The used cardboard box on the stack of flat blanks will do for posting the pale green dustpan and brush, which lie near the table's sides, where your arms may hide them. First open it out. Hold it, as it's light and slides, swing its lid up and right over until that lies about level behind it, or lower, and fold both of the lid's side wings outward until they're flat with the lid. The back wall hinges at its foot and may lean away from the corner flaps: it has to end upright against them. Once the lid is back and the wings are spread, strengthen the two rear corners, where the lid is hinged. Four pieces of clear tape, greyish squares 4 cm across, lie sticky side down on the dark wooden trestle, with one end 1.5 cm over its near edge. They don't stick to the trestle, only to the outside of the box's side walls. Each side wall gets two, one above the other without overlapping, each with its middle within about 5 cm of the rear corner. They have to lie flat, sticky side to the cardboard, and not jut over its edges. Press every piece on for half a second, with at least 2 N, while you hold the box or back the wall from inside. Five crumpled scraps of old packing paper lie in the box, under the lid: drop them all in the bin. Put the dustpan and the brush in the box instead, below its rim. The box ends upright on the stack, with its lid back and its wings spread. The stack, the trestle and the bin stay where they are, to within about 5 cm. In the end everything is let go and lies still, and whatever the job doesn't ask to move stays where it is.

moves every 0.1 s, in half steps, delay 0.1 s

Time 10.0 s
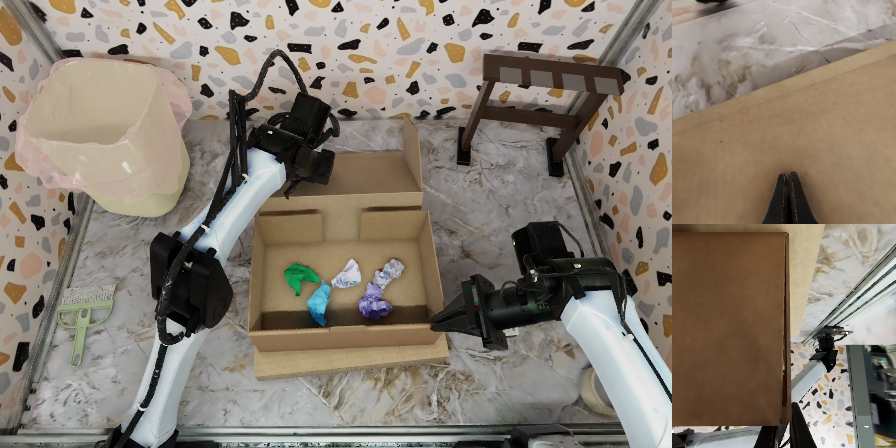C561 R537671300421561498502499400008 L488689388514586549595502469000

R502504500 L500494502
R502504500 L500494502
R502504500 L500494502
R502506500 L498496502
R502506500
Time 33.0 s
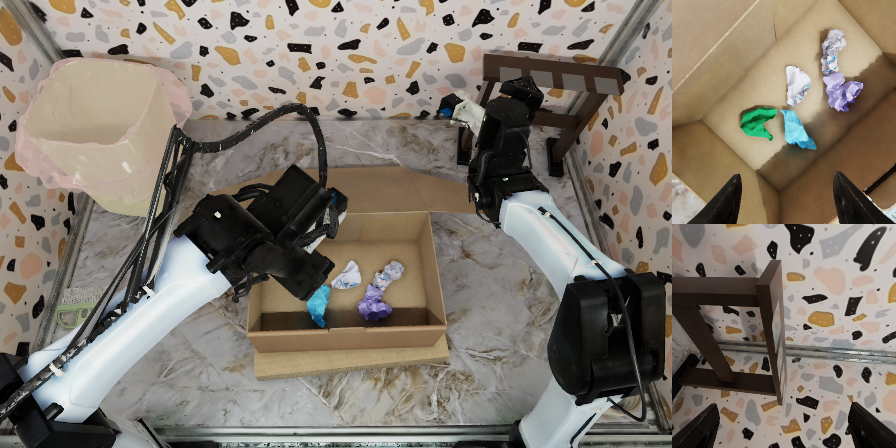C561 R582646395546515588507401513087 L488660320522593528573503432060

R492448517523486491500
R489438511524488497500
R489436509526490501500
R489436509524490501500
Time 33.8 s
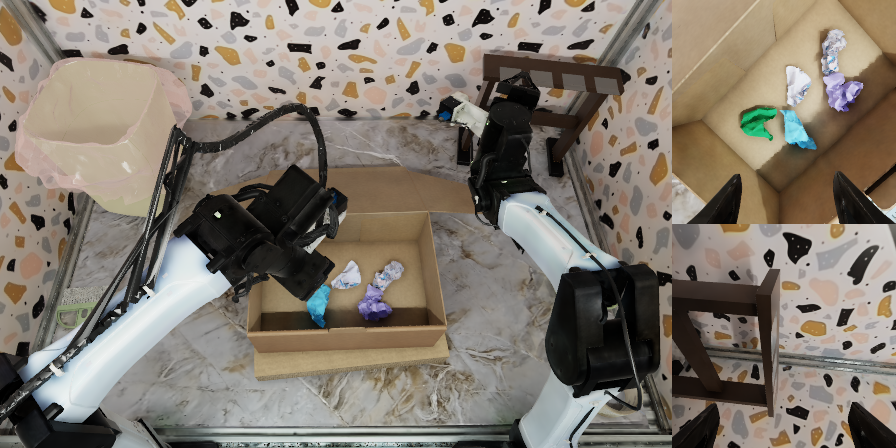C561 R582645398543509590501401510087 L488660320522593528573503432060

R498458502514496502500
R500468500510498503500
R500474498508500501500
R500478498506500501500
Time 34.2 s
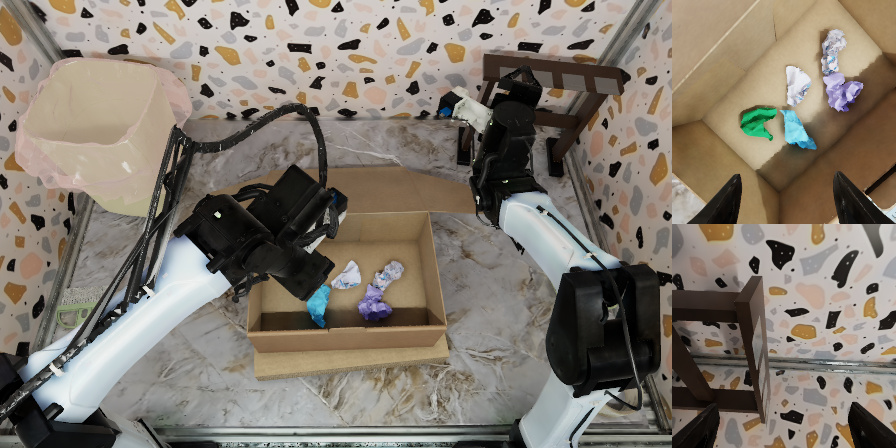C561 R582643399540505591501400505087 L488660320522593528573503432060

R500482498
R500486498
R502492498
R500496496
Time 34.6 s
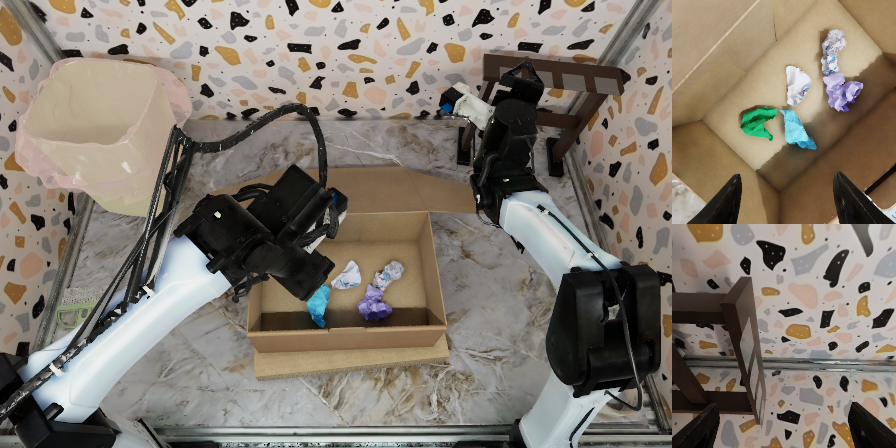C561 R582641399540503591501400503087 L488660320522593528573503432060

R500496496
R500496496
R502498496
R502498496
R500498498
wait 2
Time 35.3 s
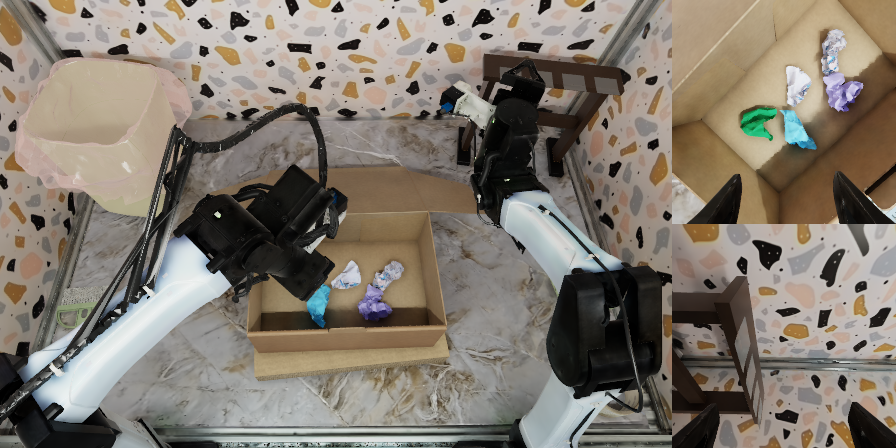C561 R582640399540502592501400502087 L488660320522593528573503432060

R500504500
R500504500
R500504500
R500504500
R500504500
R500504500
R500504500
R500504500
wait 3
R504508514 L498508502498484500510
R505514528 L498514502494466499510
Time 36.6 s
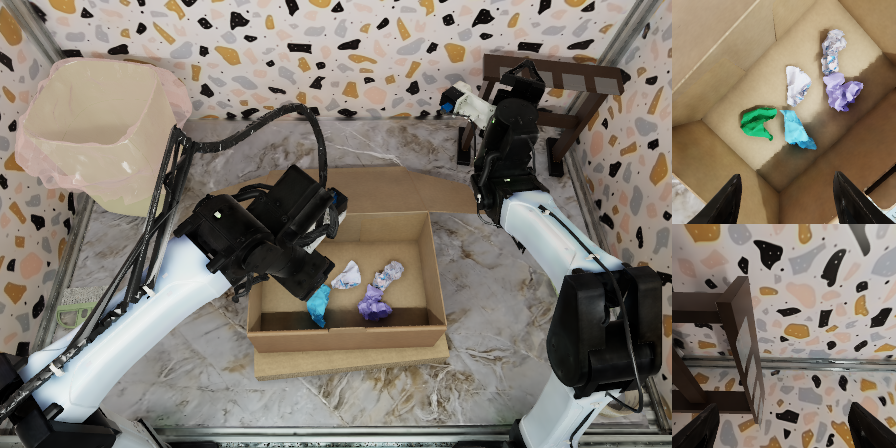C561 R582640399540503591502400503087 L488660319522593528573503432062

R509520543 L500534500488444501506
R513536559 L500554500484426504500
R514560563 L500574496479414509500
R511570561494498499500 L497584492477408509500
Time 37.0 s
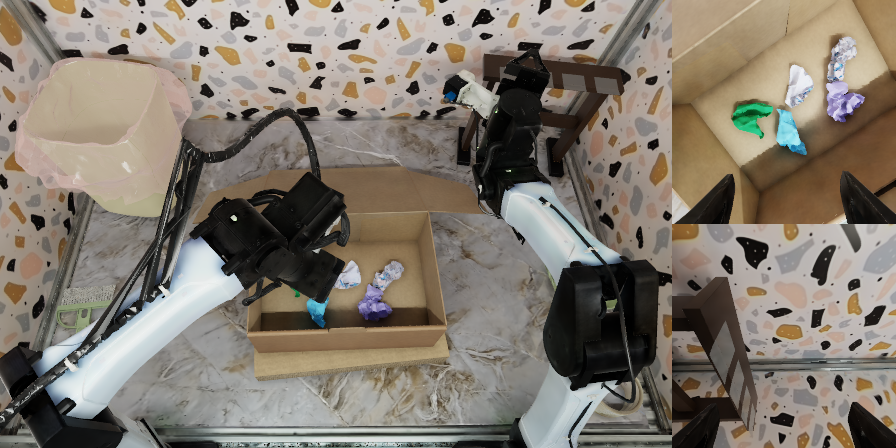C561 R583637403542500591502400499087 L490664319517595527587499450070

R506562548 L497584494477414511500
R501548538 L498578496481424510500
R500538530 L500582500487440508500
R499532528 L505584505493454505500
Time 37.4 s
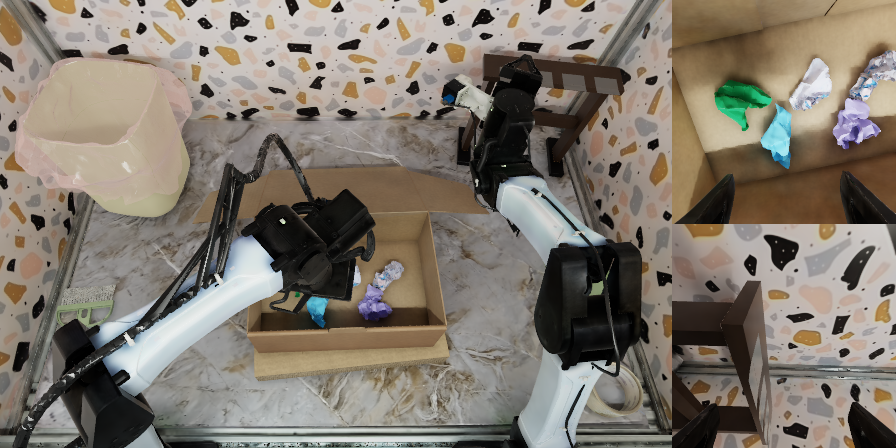C561 R585645408542504591502400503087 L493675318505598521599498486070

R501536526 L499594506497472504500
R503538524500500500500 L495604507498486504500
R503534522 L488596501499494506500
R502528518 L488578501499496506500
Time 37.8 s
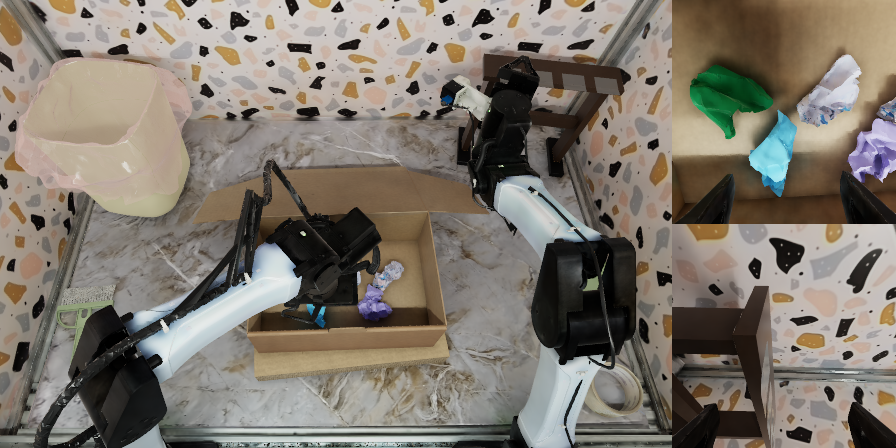C561 R585647409541503591502400503087 L493688317501598518600499498070

R500524516 L488558499499496508500
R500524516 L483550496497496508500
R500524516 L479540494497496510500
R500524516 L479530494497496510500
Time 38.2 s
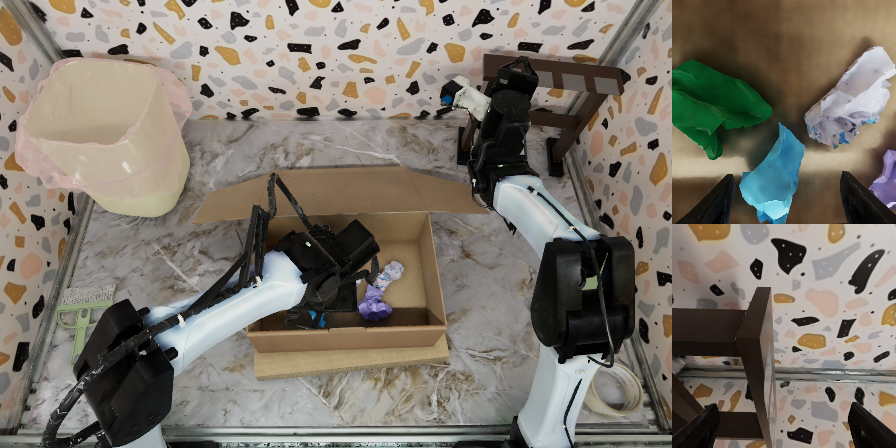C561 R585647410541503591502400503087 L493695317501598517600499499070

R500524514 L481522496499496508495
R501516508 L481520496499498508495
R500504504 L479520494497498508491
R500492500 L479518494497498510491
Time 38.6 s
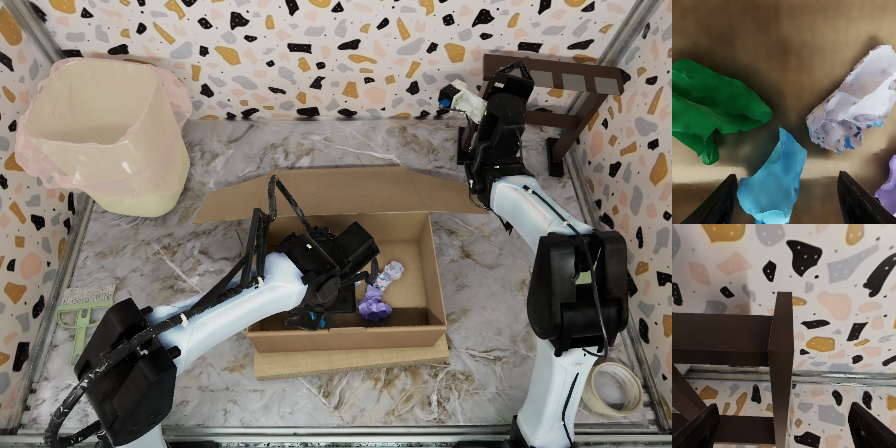C561 R585651412541504591502400504087 L493697317501598517600499499065

R500492500 L483514494497498508491
R500496500 L487510495499498506491
L487508495499498506491
L492504497498498504491
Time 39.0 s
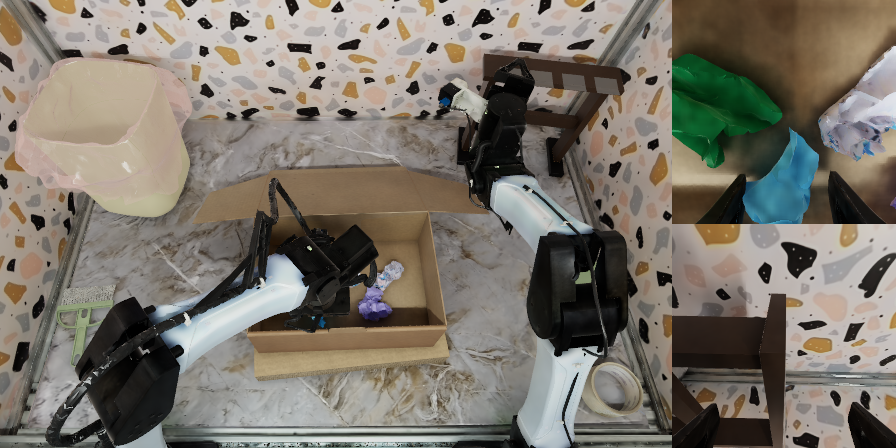C561 R585650412541503591502400503087 L492698317498599517600502500051

L496502498498500502491
L498500498498500500491
L500500500500500500491
L502498500500500500491
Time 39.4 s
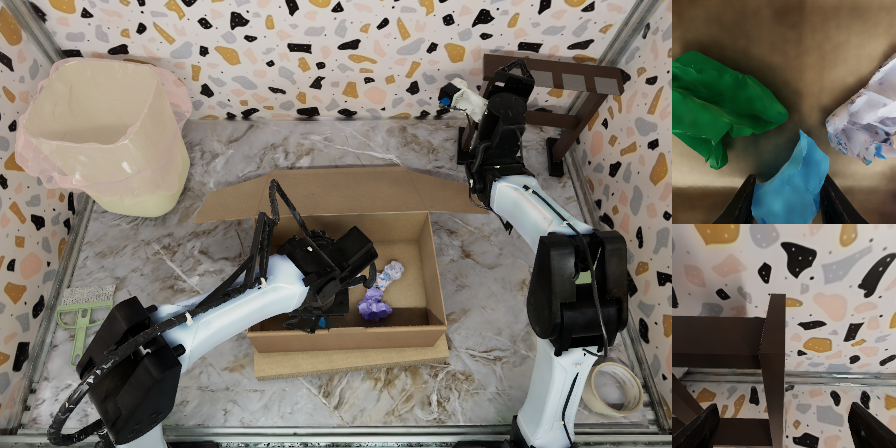C561 R585650412541503591502400503087 L491699317497599517600503500038

L502498500500500500491
L502498500500500500491
L502498502500500498491
L502498502500500498491
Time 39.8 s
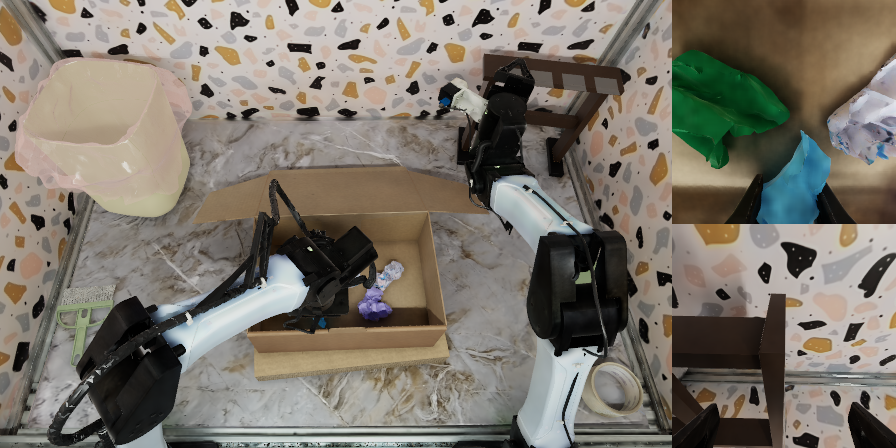C561 R585650412541503591502400503087 L491699316497599517600503500030

L502498502500500498495
L504498500500502498495
L504498500500500498495
L504498500500500498506
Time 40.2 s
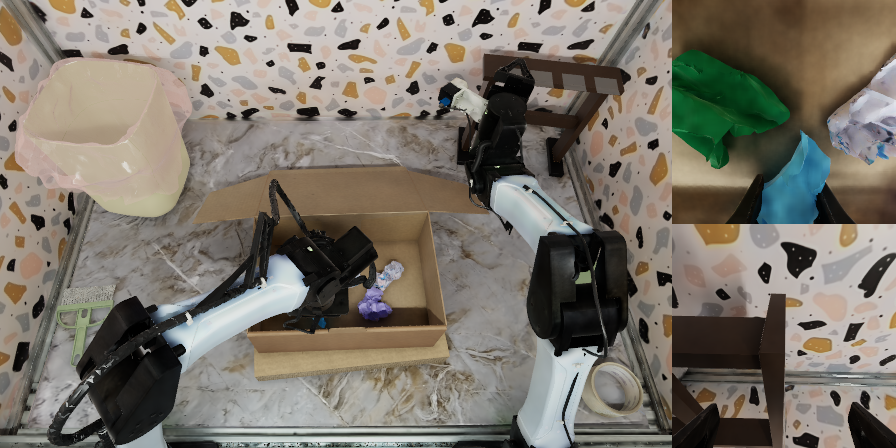C561 R585650412541503591502400503087 L491699316497599517600503500029

hold
hold
R500500500500500500460 L498482496
R500500500500500500460 L493466493
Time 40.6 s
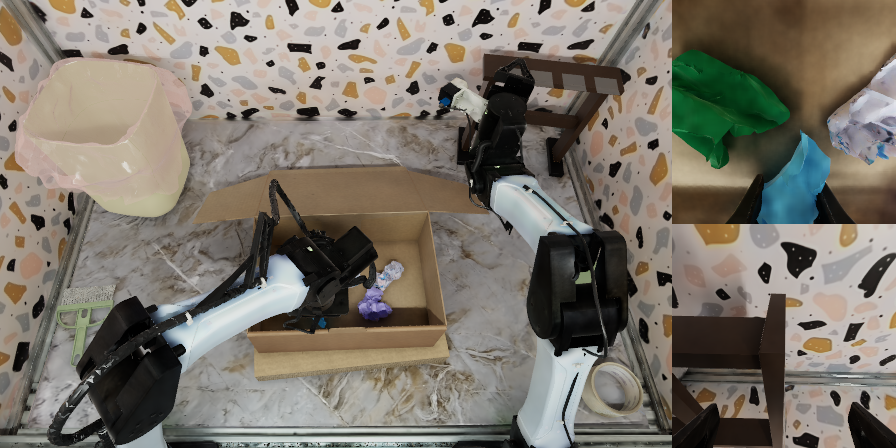C561 R585650412541503591502400503078 L491699316497599517600503500029

R500500500500500500460 L491426491505500495500
R500500500500500500460 L491386491511500491500
R500500500500500500461 L493338495518502482500
R500500500500500500481 L494310497523500477500
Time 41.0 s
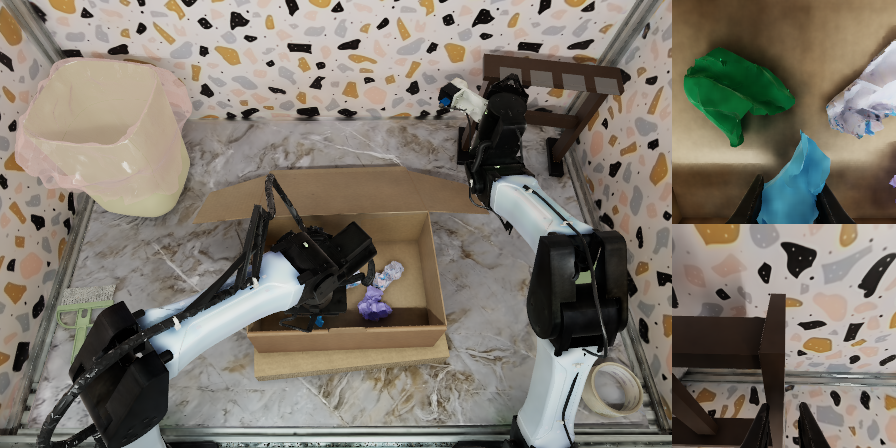C561 R585650412541503591502400503010 L490691316498598517600502500029

L485304506528500479500
R500504498 L473312513528500481500
R500504498 L442338539533494486500
R500504498 L415356563535490490500
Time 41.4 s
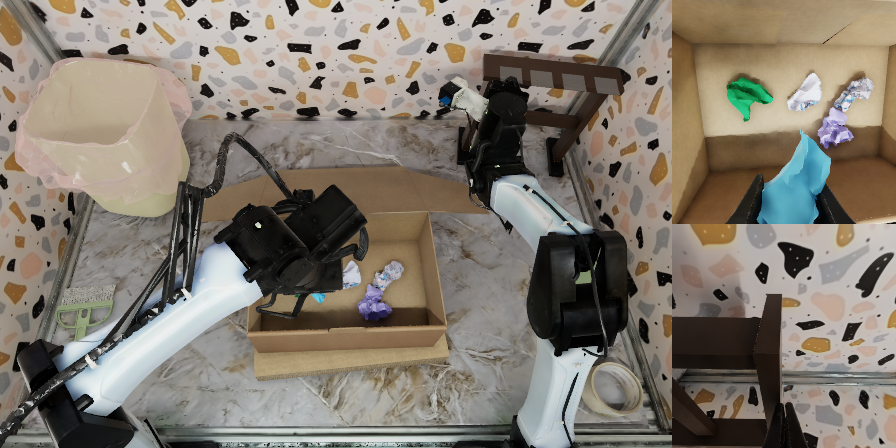C561 R585650412541503591502400502000 L491661318512594531599488499029

R500504498 L384378587538484495500
R500504498 L373388598540482497500
R500492498496500498500 L371394596540482497500
R502480498 L372394594540484497500
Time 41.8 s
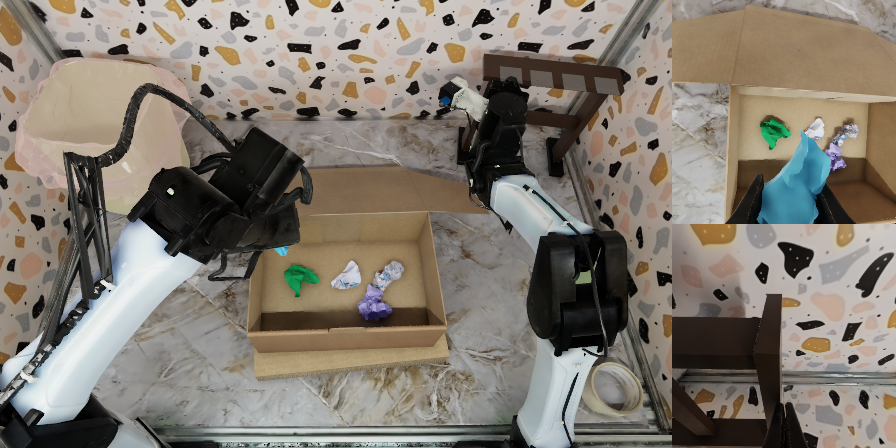C561 R585650412541503591502400502000 L475645331511588545598483509029

R500460480 L377388595542484497500
R497442460500502502500 L379384597544484497500
R486444419499498508500 L383384603546484494500
R476452382500496514500 L388394610544484495500
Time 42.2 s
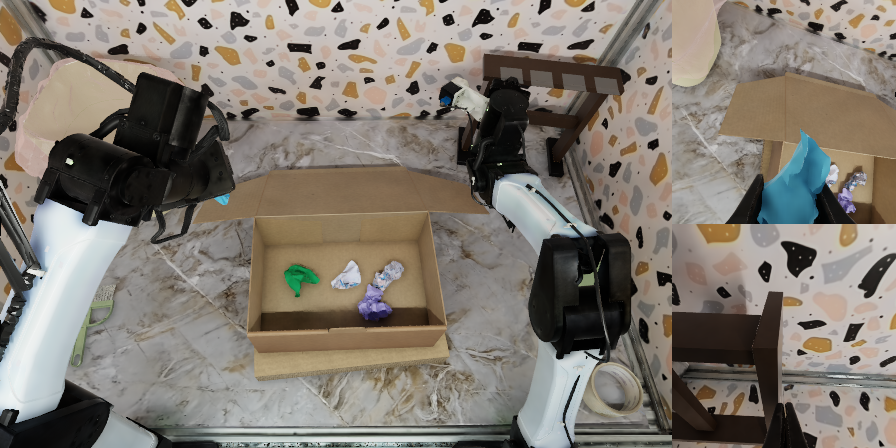C561 R585648410541506591502400505000 L452631345505580560596479519029

R469480373492488533500 L388404620546484494500
R456502384486478550500 L386404627550484496500
R451520393478470569500 L377412630556482495500
R447538394471464580500 L373414632560482497500
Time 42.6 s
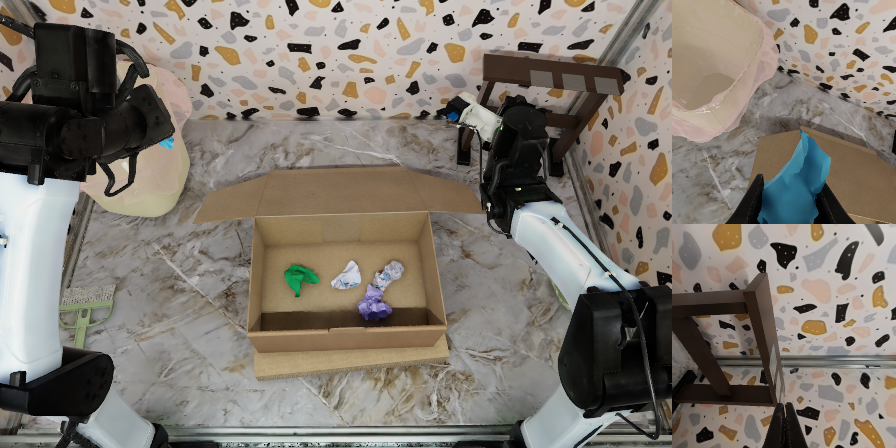C561 R581643391534514593517402509000 L432621362497569572592473529029

R444542390468460586500 L370434628558482499500
R444540388468460588500 L368450629556482499500
R448538387469460590500 L379470617549484502500
R444534386469458590500 L388480606543484503500
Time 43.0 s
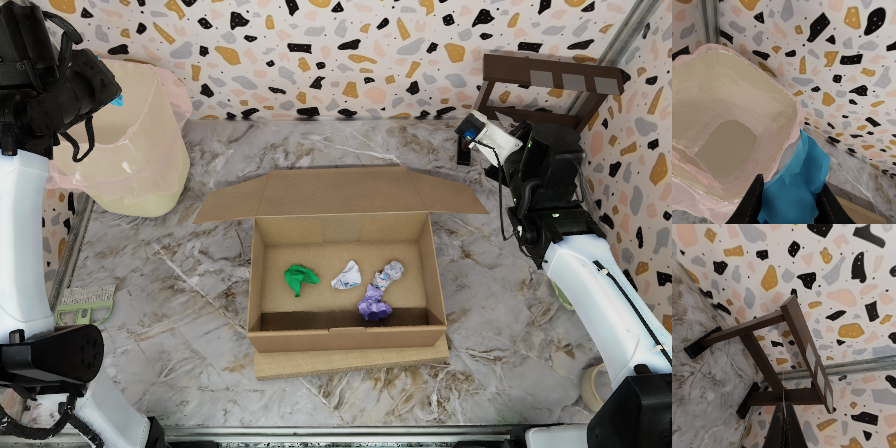C561 R575645375508532594550417524000 L409619379486555582586466538029

R440532384469456590500 L410480587537488504500
R438528385469454590500 L426474573533492504500
R440524382468452588500 L446470553529494503500
R441520382470452588500 L458464539527496503500
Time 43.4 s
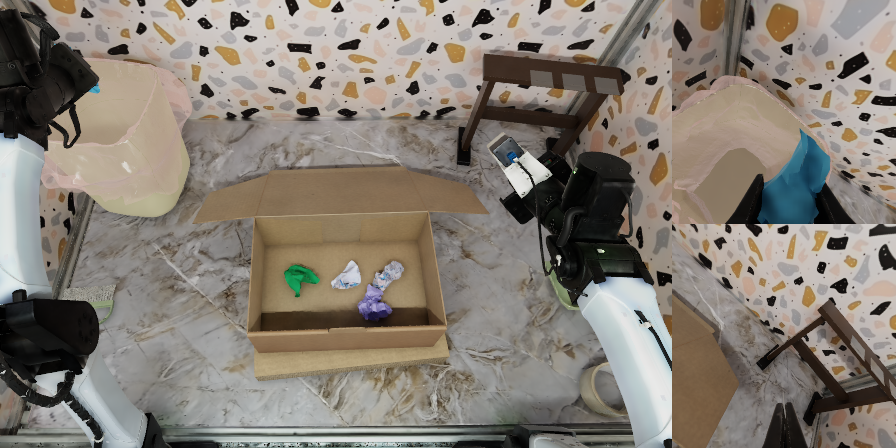C561 R571646359477539589574448542000 L394626390479550584583463543029

R446518390474454582500 L475448525527498505500
R449514397477458575500 L486438518527500505500
R456524419485464562500 L492440515525500505540
R462534434492472549500 L492444513523500505540
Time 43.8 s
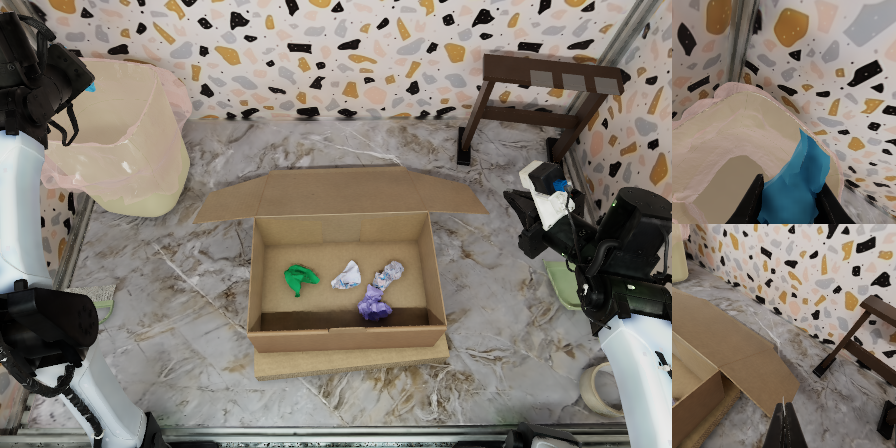C561 R567648345450533580580482558000 L391627393478549584582462543037

R461564460502480532500 L492444513523500505540
R462582482508488519500 L492446513523500503518
R463596496509494511500 L491450511521500504509
R463600507509498505500 L493458509517500504500
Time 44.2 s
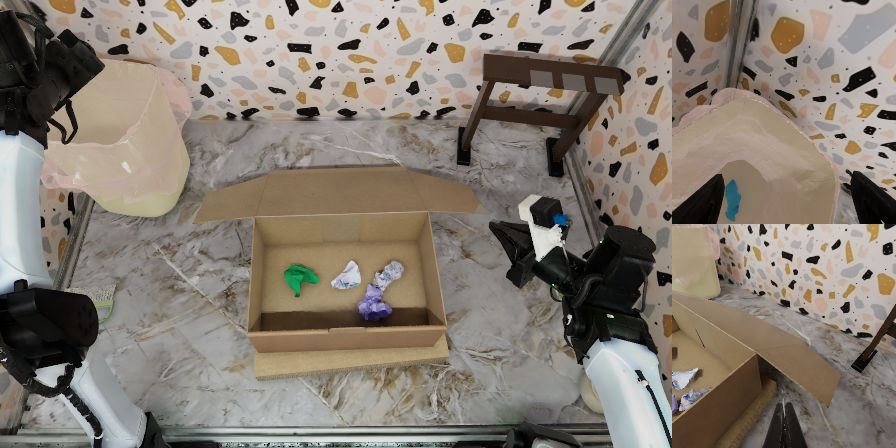C561 R563662338440526575578499563000 L391625394478546586582461542085

R462582523504498502500 L514472496507510507495
R466564534502500502500 L536488484499520512495
R470536536502500500500 L578502458487534522491
R475528525500498500500 L615510434479546527492
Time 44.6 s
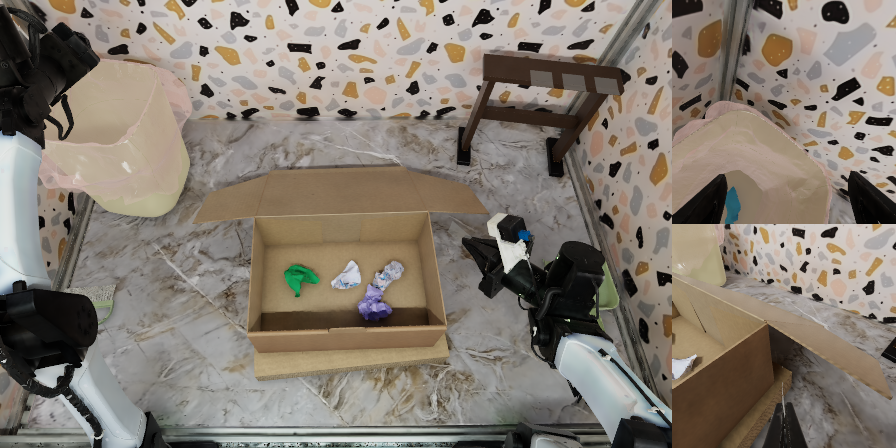C561 R557677341437527572576503565000 L391622394480542588585462537079

R484514514 L652504407474558533495
R493506507 L676508392470568536500
R497500504 L678524386468570538500
R496498502 L669546385464570539500
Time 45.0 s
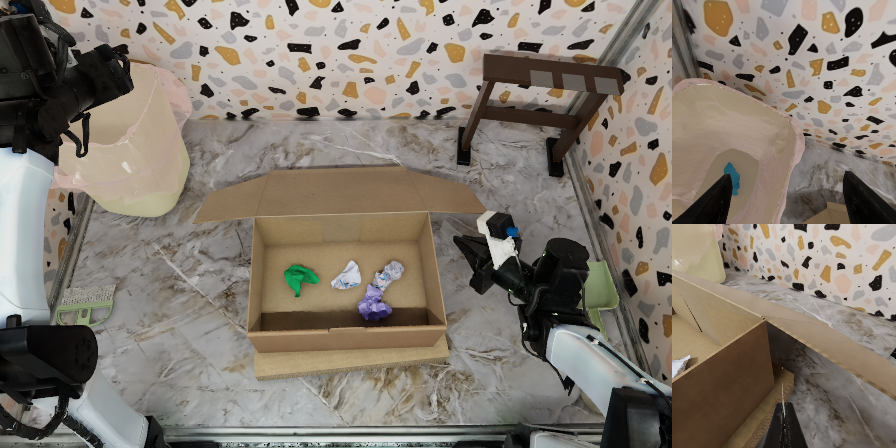C561 R554680343436528572576504565000 L413620384497548588596478515074

R496500502 L662572388460566539500
R496502500 L658586390458566539500
R496502500 L654596389458566539500
R496502500 L647598386458564539500
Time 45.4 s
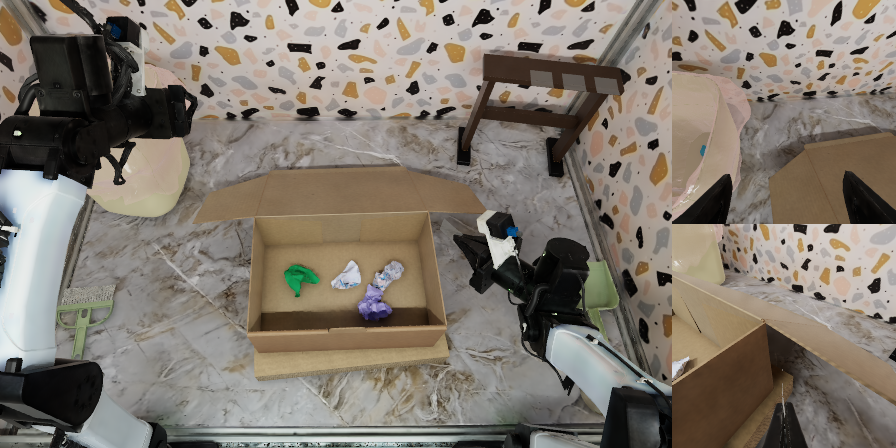C561 R554680343436527572576503565000 L439625370517559579598495483074

L641596380459564541500
L636594377461564541500
L630596378459564543500
L625602382459562545500
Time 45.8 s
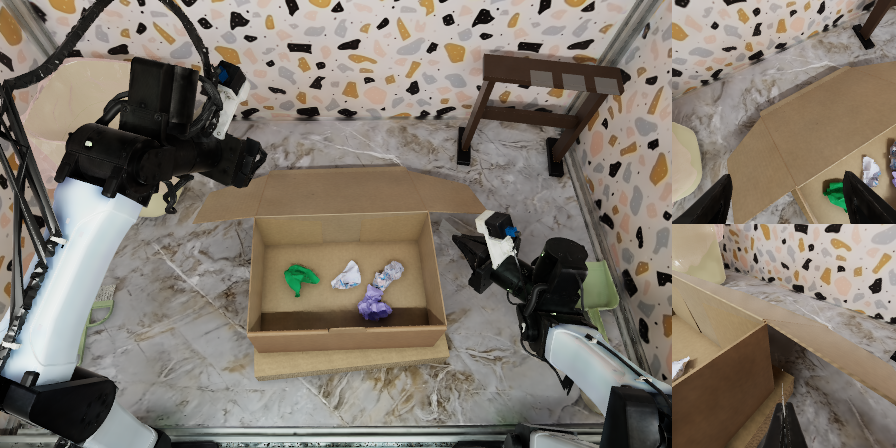C561 R554680343436527572575503566000 L466635356531573561586506449074

L624604390459562547500
L622600393461562547500
L610596406467558542500
L593594416471556540500
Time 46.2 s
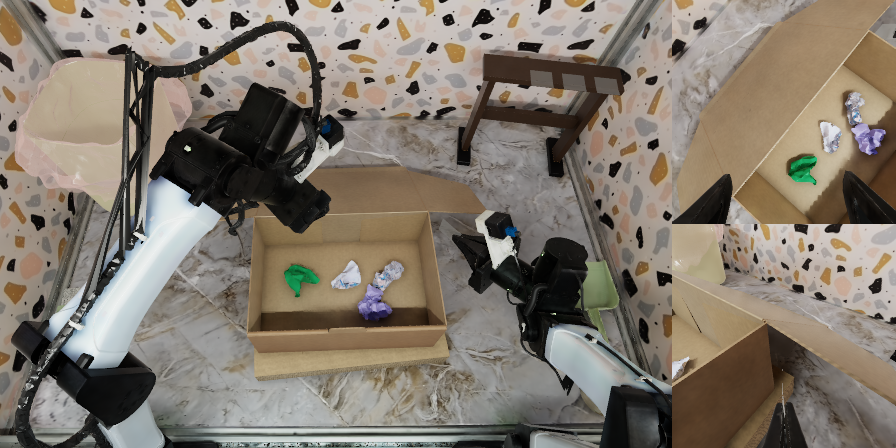C561 R554680343436527572575503566000 L491646342534586539562510422074

L560596432474546535500
L538594447478538531500
L511580456479526527500
L499564460481518522500
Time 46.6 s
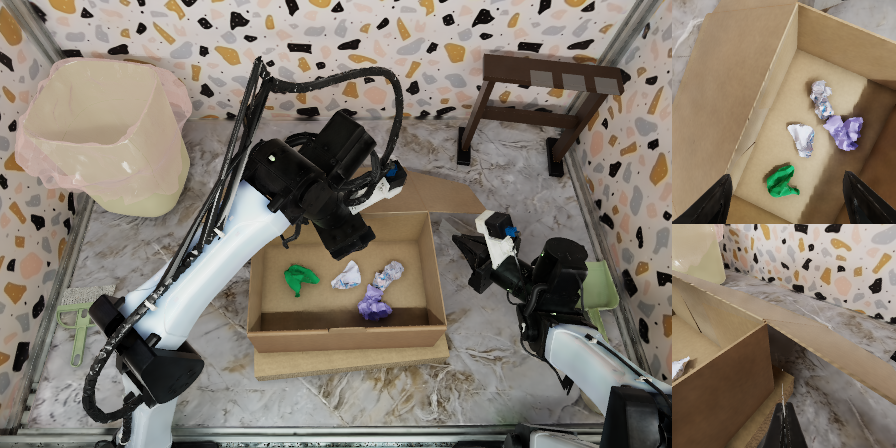C561 R554680343436527572575503566000 L505658336531592525541511410074

L491548463484510518500
L488538463484508516500
L486534465484506516500
L486532465486506514500
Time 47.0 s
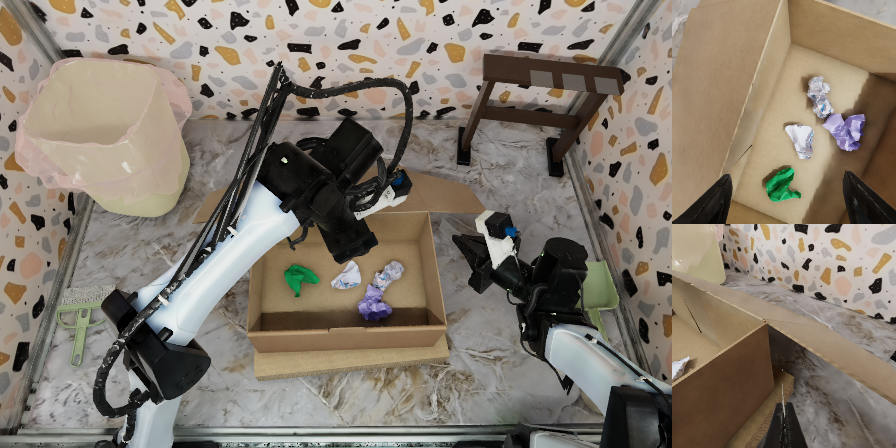C561 R554680343436527572575503566000 L506661336529593523538511408074

L486532465486504514500
L486530467486504514500
L486524469487504512500
L487518477489502509500
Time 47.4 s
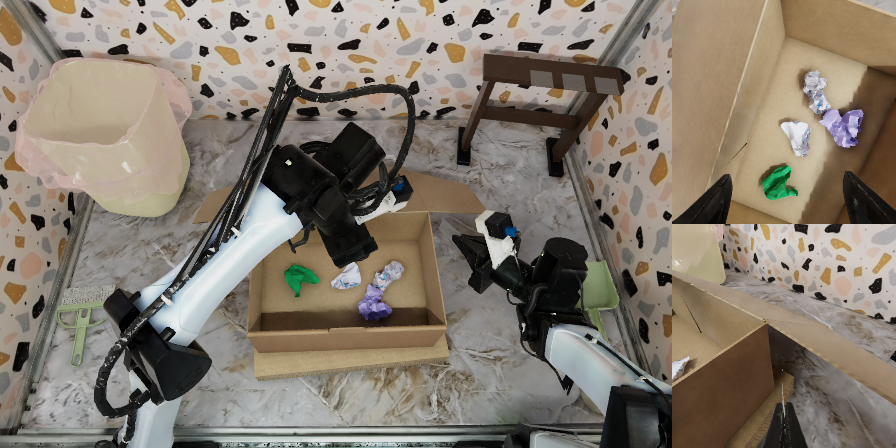C561 R554680343436527572575503566000 L506663334527594520536509407074

L488514485493502507500
L493508493495500505500
L498506498
L500502500
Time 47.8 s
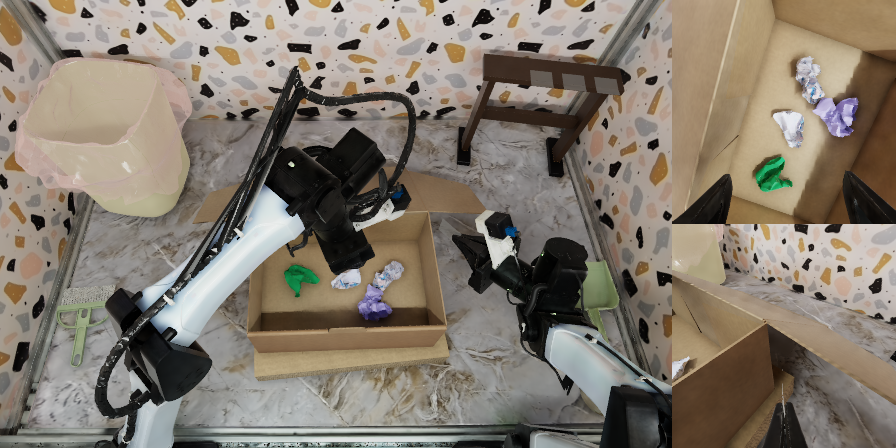C561 R554680343436527572575503566000 L504665332524596516535507407073

L502498504
L502494504
L502494504
L502494504
L502494504
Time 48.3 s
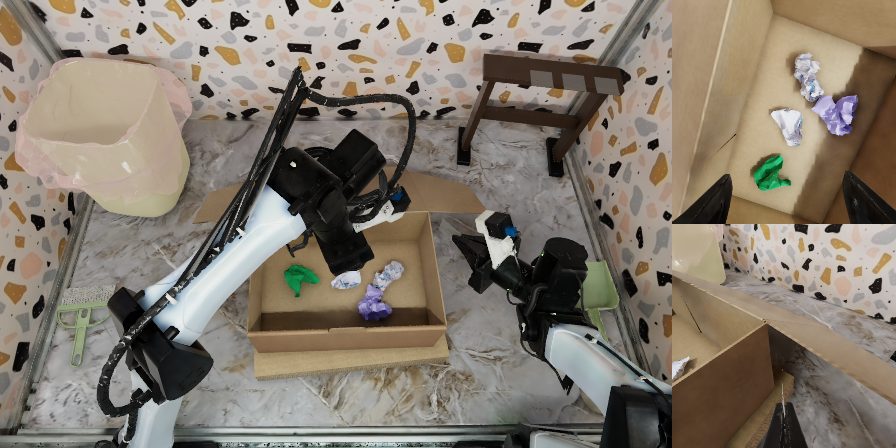C561 R554680343436527572575503566000 L504665331523596515535506407073

L502494504
hold
hold
hold
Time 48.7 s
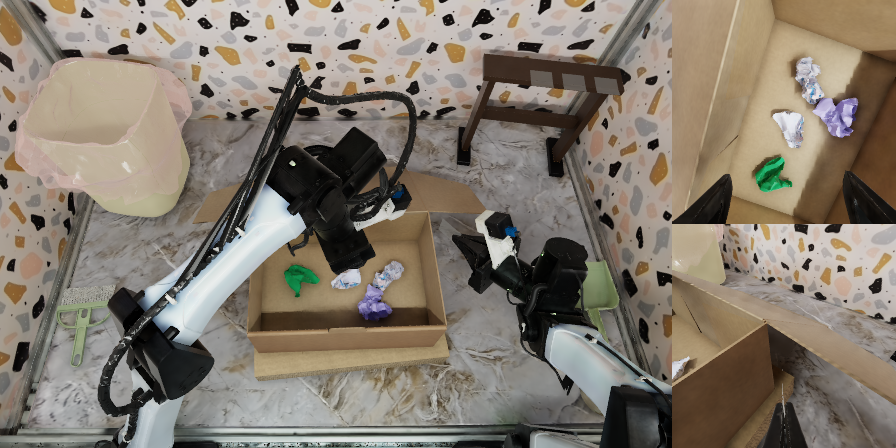C561 R554680343436527572575503566000 L505665332524596516535507407073

hold
R491500507500502500500 L502518502498500502500
R479500513 L504532503497498504500
R471500514 L509570511493498509500
R473494511 L516604516489498511500
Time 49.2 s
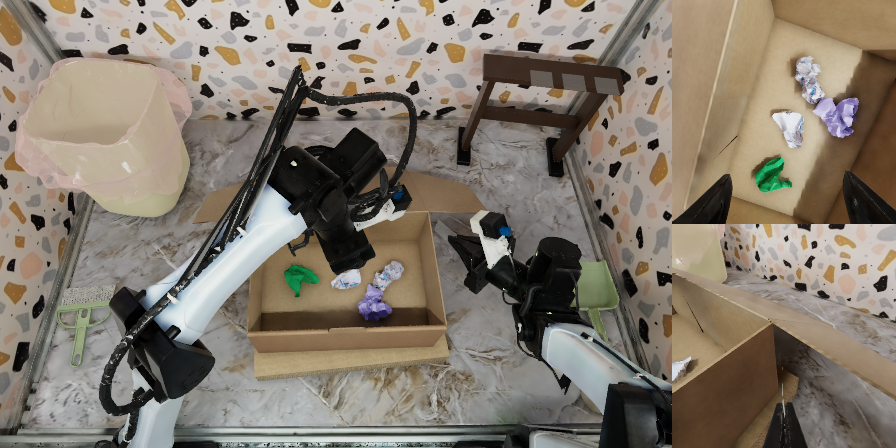C561 R551681343436528571575504566000 L505666332523596515535506407073

R479490509504506500500 L518626518491498511500
R480488504504506502500 L518628518495498507500
R482490498504504502500 L511606511
R483490490 L509584509504498498500
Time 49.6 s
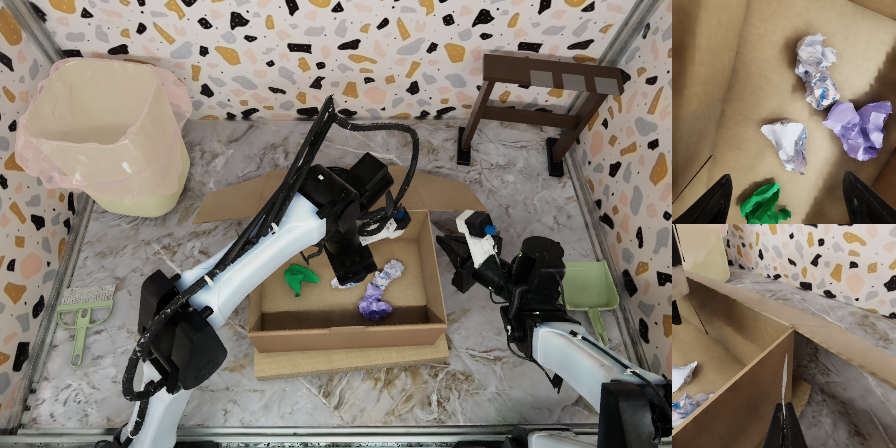C561 R546681344436529571575504566000 L505685333515599507535501406073

R484492488 L507562507504498498500
R484494486504502500500 L505542505506498497500
R491492489 L502532502504498498500
R497492492 L493532495500498502500
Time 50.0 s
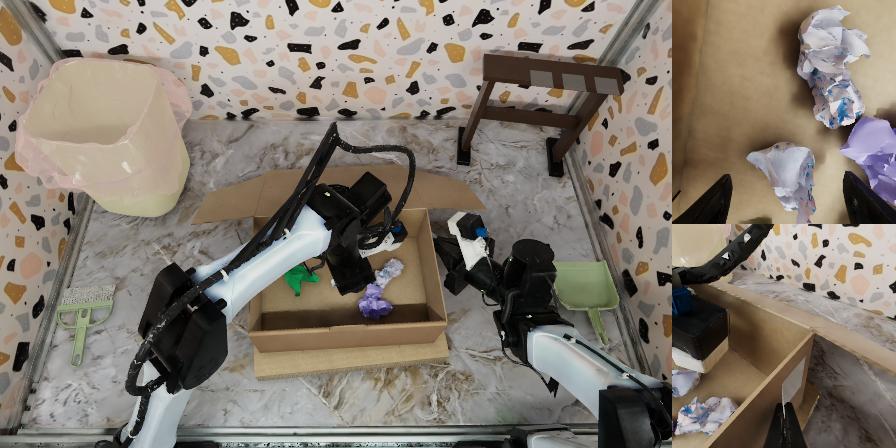C561 R543681343436529571575503566000 L505696333515599506535501406073

R501492494 L496518497
R501492492 L498508498
R501492492502500502514 L498504498502498500495
R503494494502498502509 L496506498502498500495
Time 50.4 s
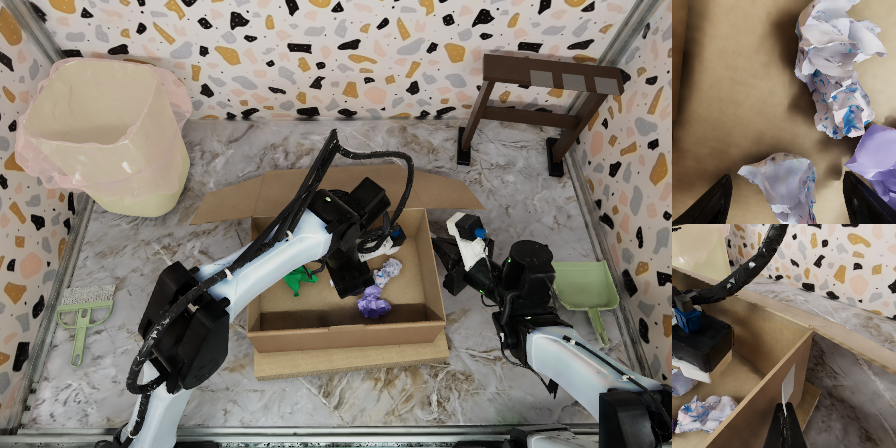C561 R543681342436529572575503566002 L505699332514599506535501406072

R504496498502498502506 L496506497500498502491
R504500498 L496500497502498502491
R503502492 L496498497500498500491
R502504484 L497498494500500500491
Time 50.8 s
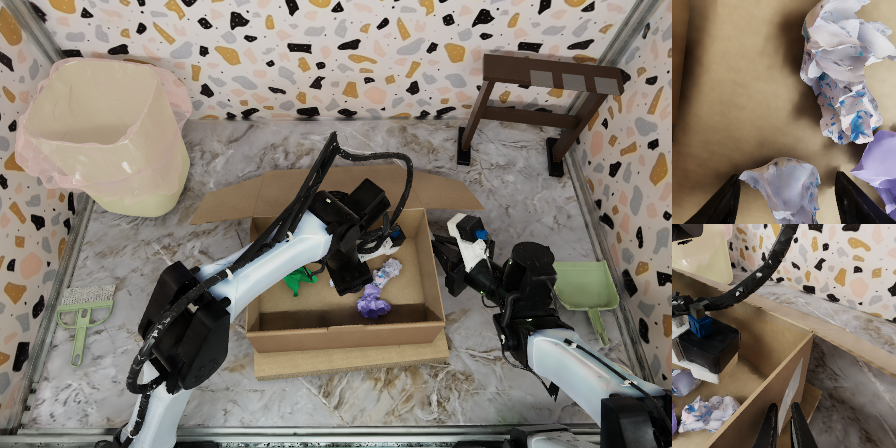C561 R543680342436528572575503566009 L505700333514599507536502407061

R503504473498496500500 L497498492498500500491
R502502468 L497498492498500500491
R512502466498492500500 L497498494498500500491
R522510465496490500500 L499498494498500500491
